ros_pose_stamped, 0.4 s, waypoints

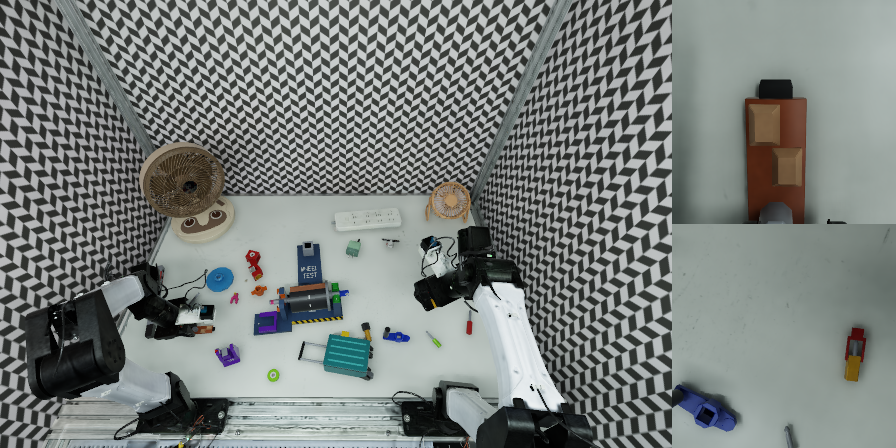R 250 -289 184, 38 19 -91, 42 -91 -1, 92. L 206 350 28, 2 -25 -97, -100 -8 0, 24. Camera -114 -60 871, 64 1 -77, 1 -100 -1
right_pose: {position: {x: 0.2501, y: -0.2885, z: 0.1841}, orientation: {x: -0.953, y: -0.211, z: -0.211, w: 0.050}}
right_gripper: {position: 0.0921}
left_pose: {position: {x: 0.2056, y: 0.3504, z: 0.0279}, orientation: {x: 0.729, y: -0.672, z: 0.096, w: 0.085}}
left_gripper: {position: 0.0242}

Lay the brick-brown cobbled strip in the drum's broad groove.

right_pose: {position: {x: 0.2504, y: -0.2883, z: 0.1844}, orientation: {x: -0.953, y: -0.211, z: -0.211, w: 0.051}}
right_gripper: {position: 0.0924}
left_pose: {position: {x: 0.2103, y: 0.3498, z: 0.0238}, orientation: {x: 0.727, y: -0.675, z: 0.095, w: 0.082}}
left_gripper: {position: 0.0245}
